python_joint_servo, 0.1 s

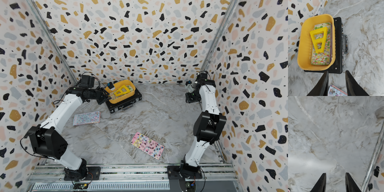R joints -14 110 106 -72 -8 -26, 410 -383 184, 28 7 -96, 22 -97 0, 31. L joints -9 94 87 -45 23 47, 409 172 236, 50 -47 -73, -83 -50 -24, 31. Camera -123 -52 880, 64 -1 -77, -1 -100 1
right.servo_j([-0.243, 1.911, 1.854, -1.258, -0.147, -0.455])
right.gripper.move(0.031)
left.servo_j([-0.162, 1.637, 1.521, -0.780, 0.409, 0.816])
left.gripper.move(0.031)

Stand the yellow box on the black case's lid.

left.servo_j([-0.162, 1.643, 1.522, -0.778, 0.410, 0.816])
left.gripper.move(0.032)
